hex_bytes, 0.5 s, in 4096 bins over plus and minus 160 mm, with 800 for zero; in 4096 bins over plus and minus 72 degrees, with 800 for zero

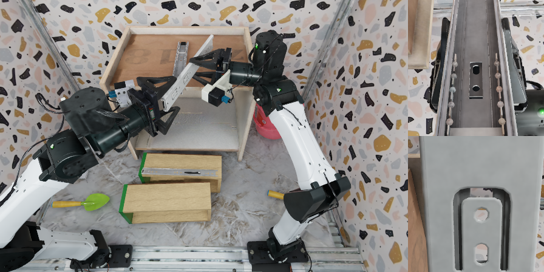R -25 350 497, -98 1 21, -1 -100 1, 39. L -75 351 393, 70 2 71, 1 -100 1, 84. Camera 878, 0 79 62, 100 0 0

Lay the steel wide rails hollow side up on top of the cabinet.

80E8038057FD80F7FDFFF8397E77C97F981880189A
